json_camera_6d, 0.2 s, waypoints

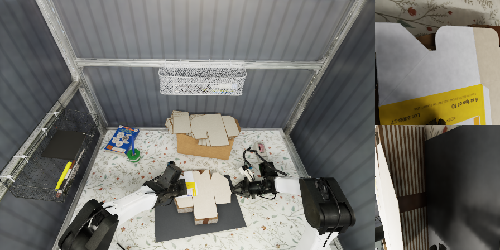R 215 310 893, -84 27 48, 53 58 61, 0. L -25 289 866, 38 24 90, 91 -29 -30, 0. Camera 902, 0 -69 -72
{"right": {"position": [0.215, 0.310, 0.893], "rotation": [0.114, -0.769, 0.629, 0.534, 0.581, 0.615], "gripper": 0.000}, "left": {"position": [-0.025, 0.289, 0.866], "rotation": [-0.191, -0.926, 0.324, 0.907, -0.293, -0.303], "gripper": 0.000}}

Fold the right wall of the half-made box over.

{"right": {"position": [0.208, 0.318, 0.894], "rotation": [0.132, -0.750, 0.648, 0.536, 0.604, 0.590], "gripper": 0.000}, "left": {"position": [-0.030, 0.303, 0.870], "rotation": [-0.183, -0.922, 0.341, 0.917, -0.285, -0.279], "gripper": 0.000}}
